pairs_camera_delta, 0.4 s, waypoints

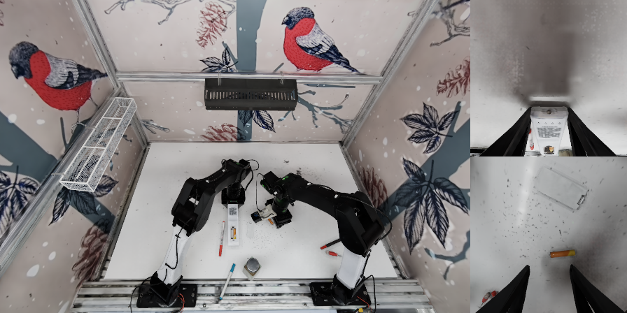R 169 268 877, -5 72 69, -34 -66 67, 56. L -11 224 948, -3 74 67, 100 0 4, 49. Camera 884, 2 -64 -76

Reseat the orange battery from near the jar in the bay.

R: position x=-1 y=-15 z=-6 rotation rx=+2.0 ry=+26.5 rz=+26.5 grip=-1 | L: position x=+8 y=-1 z=+10 rotation rx=+2.1 ry=+2.1 rz=-0.2 grip=-43
